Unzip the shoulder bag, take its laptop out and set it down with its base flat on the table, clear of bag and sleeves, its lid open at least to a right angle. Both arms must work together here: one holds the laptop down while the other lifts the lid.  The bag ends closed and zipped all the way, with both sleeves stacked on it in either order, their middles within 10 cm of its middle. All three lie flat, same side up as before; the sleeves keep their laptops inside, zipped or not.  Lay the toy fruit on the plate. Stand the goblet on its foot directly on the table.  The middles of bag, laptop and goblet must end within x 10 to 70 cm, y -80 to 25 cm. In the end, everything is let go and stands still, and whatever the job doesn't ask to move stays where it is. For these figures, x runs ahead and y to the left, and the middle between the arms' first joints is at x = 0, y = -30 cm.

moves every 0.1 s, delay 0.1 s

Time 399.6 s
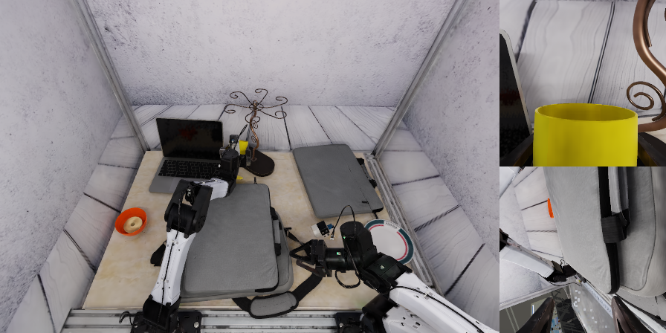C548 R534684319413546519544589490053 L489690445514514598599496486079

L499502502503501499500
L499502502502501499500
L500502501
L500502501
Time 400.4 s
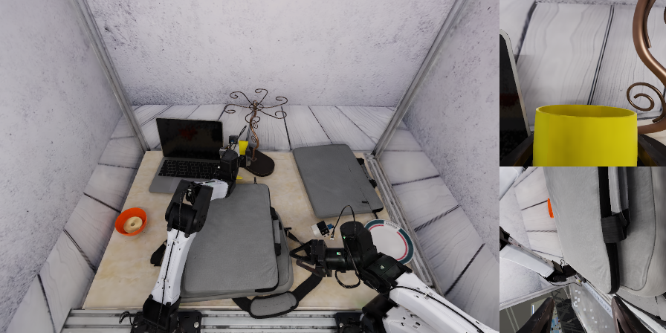C548 R534684319413546519544589490053 L489690446515511598599495485079

hold
hold
hold
hold
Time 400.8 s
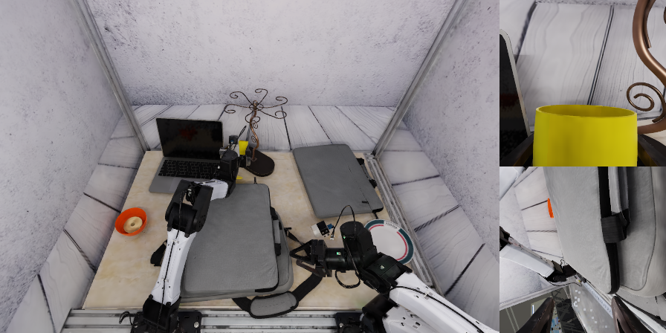C548 R534684319413546519544589490053 L489690446516511598599495485079

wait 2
L499501497
L498501493
L498501490499500501500
L497500488
L497499487
L498486488
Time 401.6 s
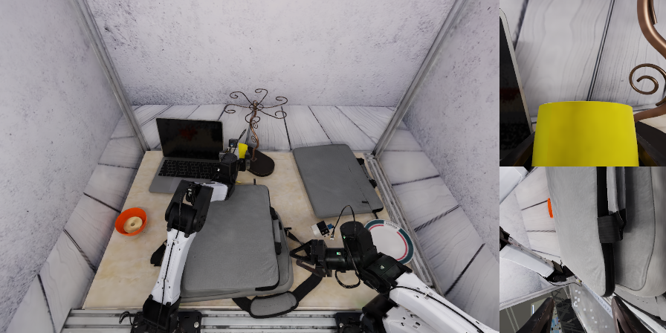C548 R534684319413546519544589490053 L488697443515517597599496485079

L500467491507500498500
L499466490507500498500
L499465490508500498500
L499464490509500497500
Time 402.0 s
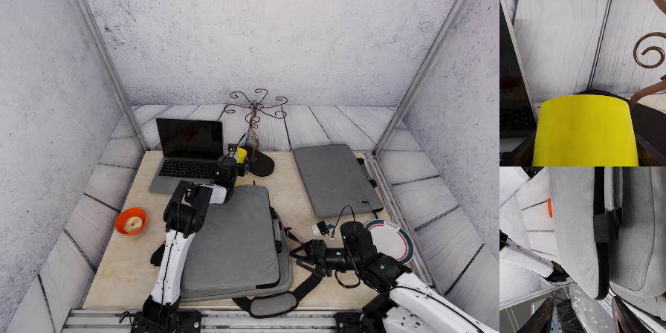C548 R534684319413546519544589490053 L487700440515522596599497485079

L499463491509499497500
L499463491510499497500
L499462492510499497500
L499462491510500497500
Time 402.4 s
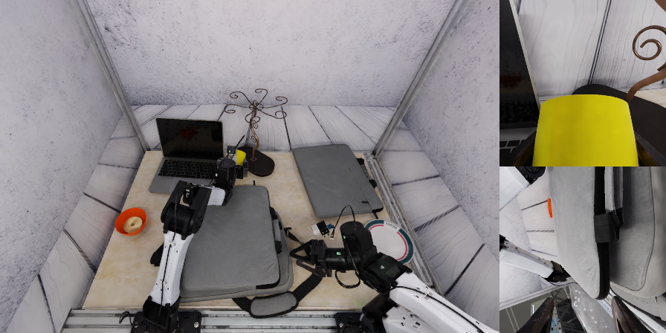C548 R534684319413546519544589490053 L486701437515523596599496485078

L500463493510500498500
L500464492510500498500
L501464492509499498500
L501464493509499498500
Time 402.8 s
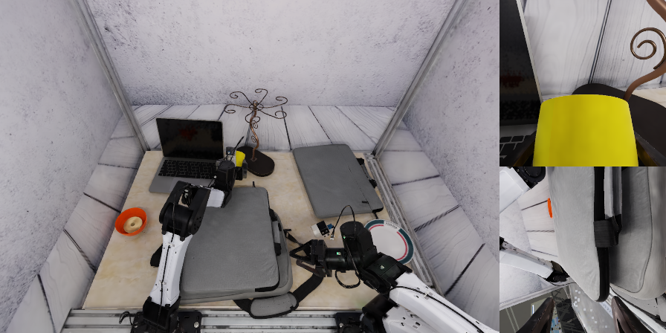C548 R534684319413546519544589490053 L485700435515522596599496485078

L501465495509499498500
L503465497509500498500
L503465497509500498500
L503465498509500498500
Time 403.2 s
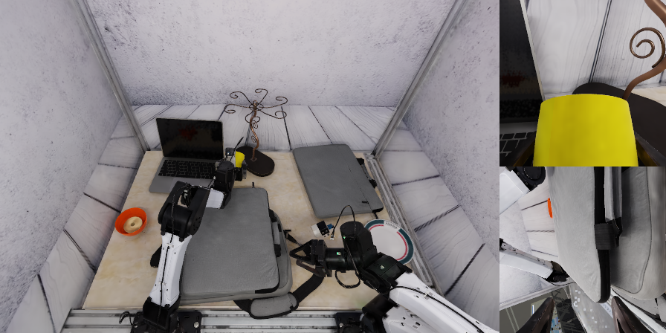C548 R534684319413546519544589490053 L485700434515522596599496485078

L503465498509500498500
L504467499509500498500
L504469501509500498500
L503472503508500498500
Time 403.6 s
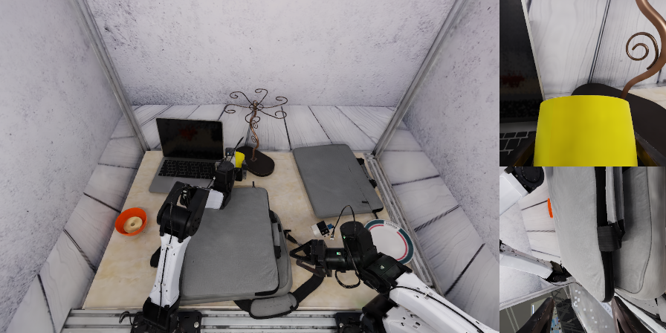C548 R534684319413546519544589490053 L485698432516522596599496485078

L501474503507499498500
L499476504507499498500
L497480504506499498500
L496486504505499499500
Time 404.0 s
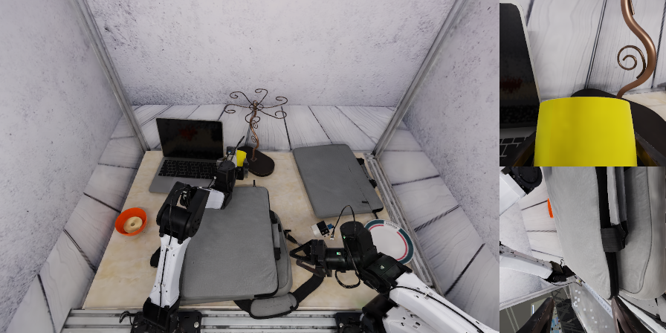C548 R534684319413546519544589490053 L487694432517518597599495484078

L497490503503499499500
L498492503
L499494502
L499494502
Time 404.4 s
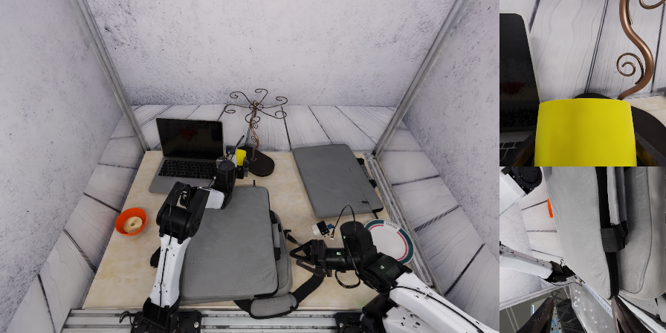C548 R534684319413546519544589490053 L487693432516516597599495484078

L500495502
L500495502
L500495502
L500496501
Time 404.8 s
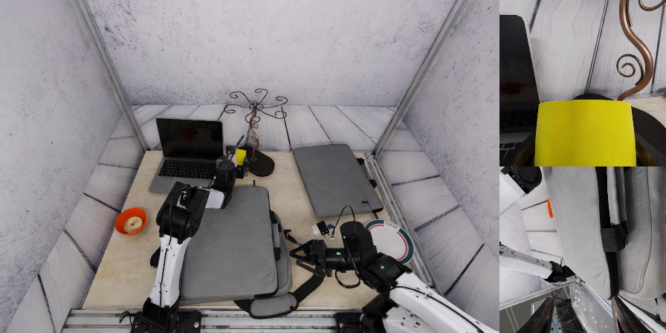C548 R534684319413546519544589490053 L487693433516516597599495484078

L500498501
hold
hold
L500502500
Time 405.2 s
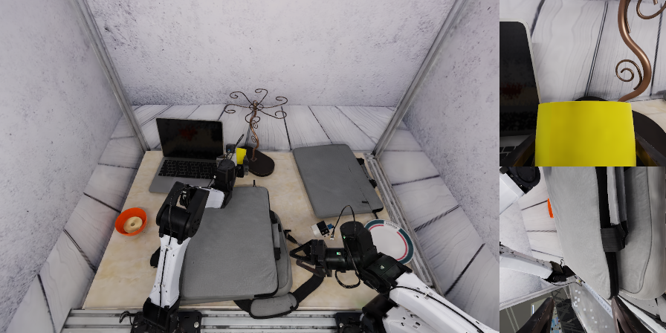C548 R534684319413546519544589490053 L487691433516515598599495484078

L500502500
L500502500
L500502500
L500503500
L500502500
L500502500
L500497499
L500491499
L499486497
L499482494
L498485490
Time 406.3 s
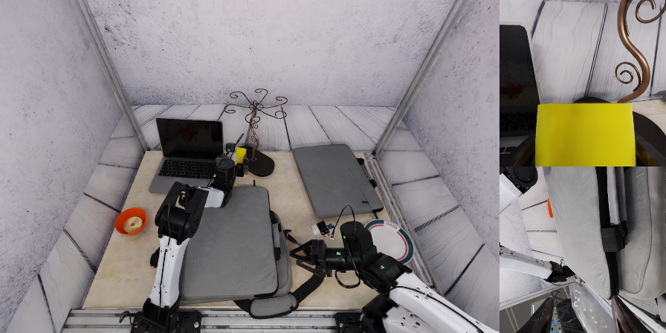C548 R534684319413546519544589490053 L487689433516515598599495484078

L497492486
L497500483497500501500
L497504483495500502500
L498501484495500502500
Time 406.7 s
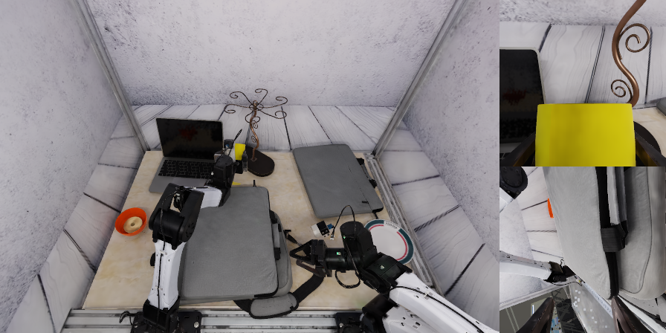C548 R534684319413546519544589490053 L486682430517512598599494484078

L498499484495500502500
L498499484495500502500
L497501483494499502500
L497504483493499502500
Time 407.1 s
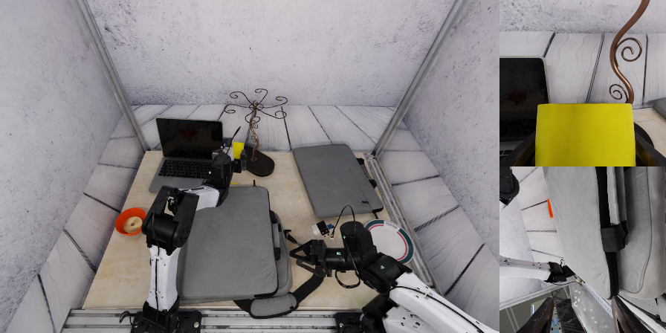C548 R534684319413546519544589490053 L485677427516513598599494484078

L498506482493500502500
L499507481493500502500
L499507480493500502500
L499508480493500502500
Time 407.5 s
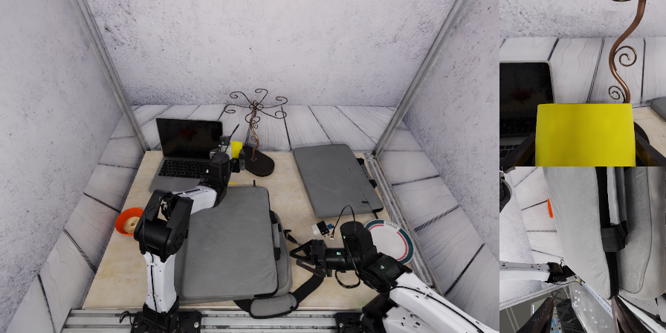C548 R534684319413546519544589490053 L483672422516515598599495485078

L499508480493500502500
L499509480493500502500
L499510479493500501500
L499511479493500501500
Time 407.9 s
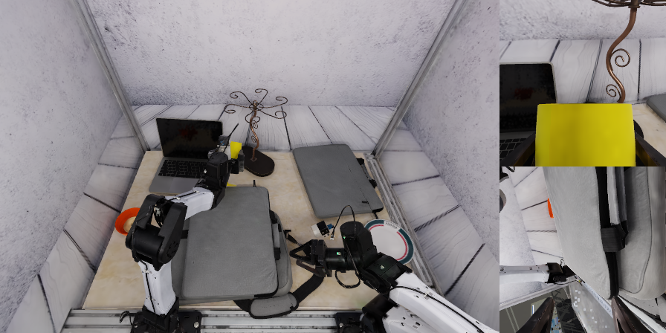C548 R534684319413546519544589490053 L483669418516517597599495485078

L498511479493500501500
L498511480493499501500
L498513481493499501500
L499514482494499501500
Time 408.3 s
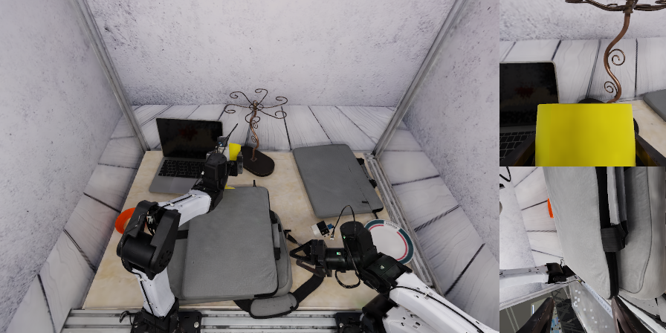C548 R534684319413546519544589490053 L482667413516519597599495485078

L499516483494500501500
L499517487494500501500
L500517494495500501500
L502516500495499501500
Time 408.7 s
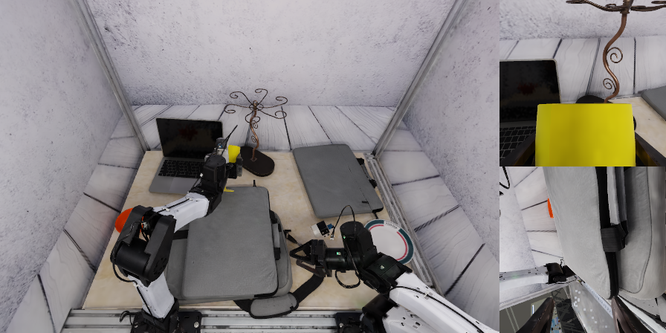C548 R534684319413546519544589490053 L482666410516520597599496485078

L502517502495499500500
L502516505495500500500
L503515508496500500500
L504516508496500500500
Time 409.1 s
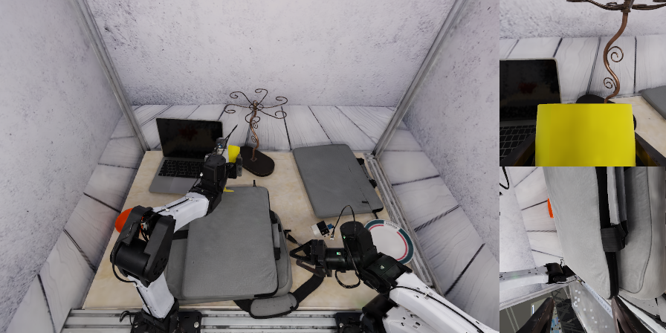C548 R534684319413546519544589490053 L482666410516520597599496485078

L505520506495500501500
L505523504495500501500
L504522503495500501500
L503521503495500501500
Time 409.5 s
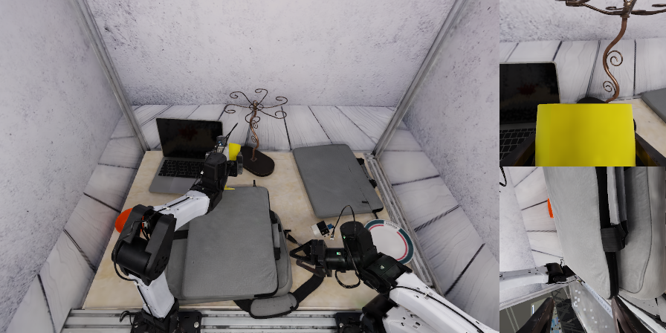C548 R534684319413546519544589490053 L482665411516520597599496485078

L503520503495500501500
L503520503495500501500
L502518502496500501500
L501513501
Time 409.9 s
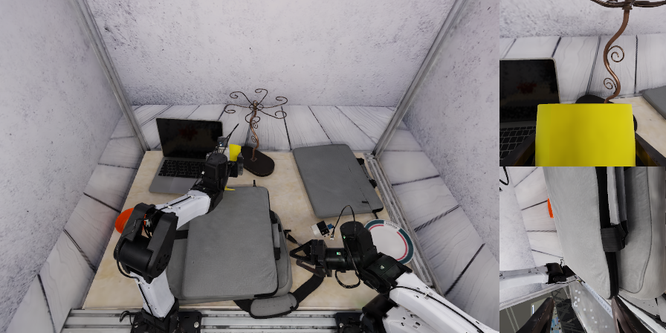C548 R534684319413546519544589490053 L482668412515522596599496485078

L500505500
L500503499
L500502499
L500503499
L500503499
L500503499
L500502499
L500502499
L500502499
L500502499
L500502499
L503505514501500500500
L506507528502500499500
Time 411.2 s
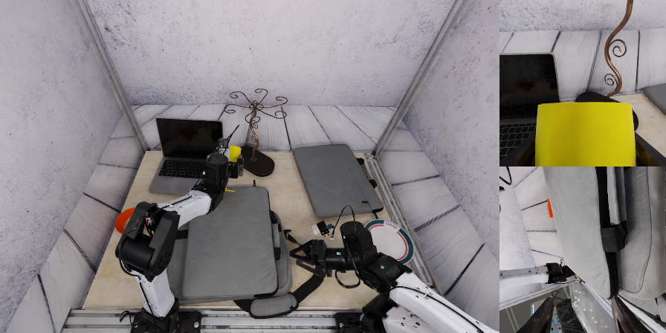C548 R534684319413546519544589490053 L482670412515523596599496485078

L508508541504500499500
L509503546506501499500
L508498542508501498500
L505496538509501498500
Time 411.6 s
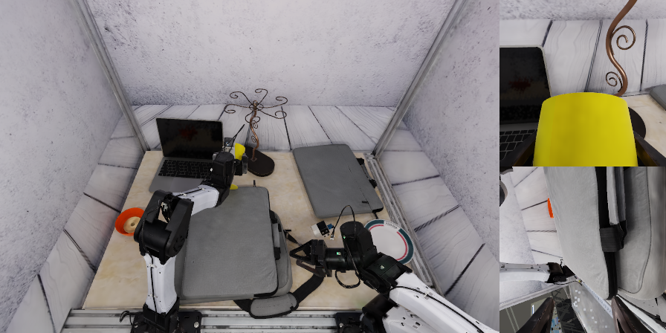C548 R534684319413546519544589490053 L486677423515523596599496486078

L502510528506501499500
L501517521505501499500
L501514517507502499500
L501508516508502499500
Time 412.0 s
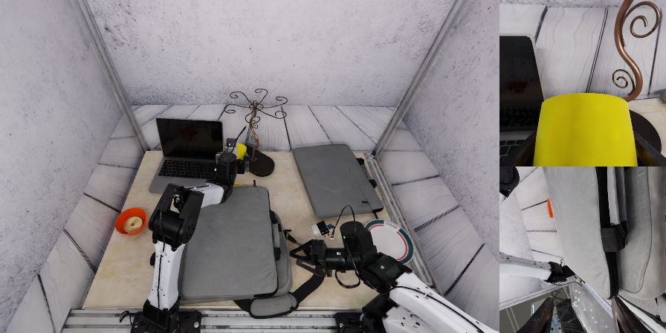C548 R534684319413546519544589490053 L487686431514522597599495487078

L500498506507502499500
L499490497507502499500
L498484490506502499500
L497485485504502500500
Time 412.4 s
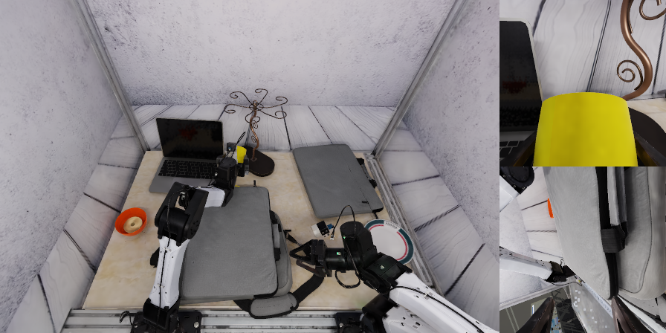C548 R534684319413546519544589490053 L487691432514518597599495487078

L497485481502502501500
L497481480502502501500
L497477480503502500500
L497475480502502500500
